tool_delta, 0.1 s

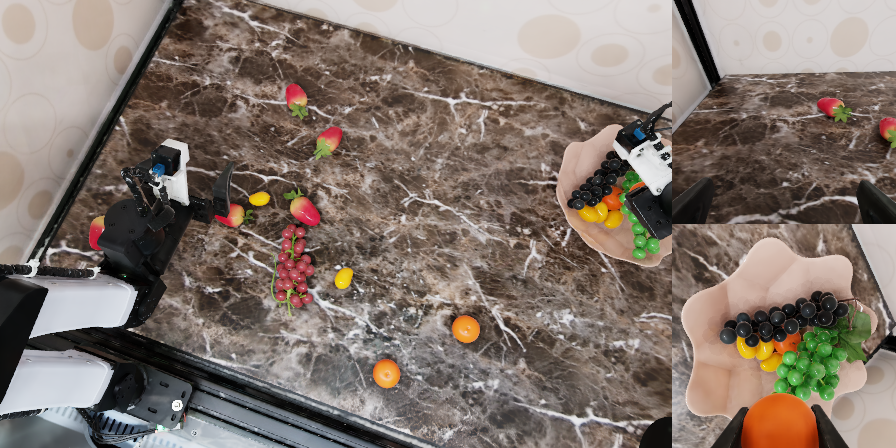R 459 597 219, 17 91 37, 81 -34 47, 41. L -219 642 295, 25 23 94, 96 7 -27, 94. Camera 748, 0 96 28, 100 0 0

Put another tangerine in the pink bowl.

R500498507499498499496 L500500500
